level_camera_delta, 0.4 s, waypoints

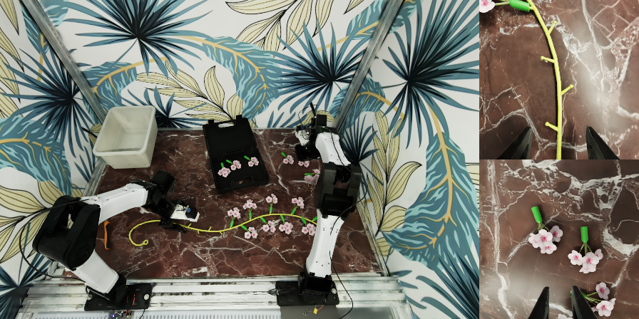R 276 797 609, -9 94 33, 97 1 25, 23. L -192 844 326, 53 83 -15, -24 -2 -97, 54. Camera 880, 1 80 60, 100 -1 0

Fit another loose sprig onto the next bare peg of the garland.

R518516539499491500501 L500498501501500500501
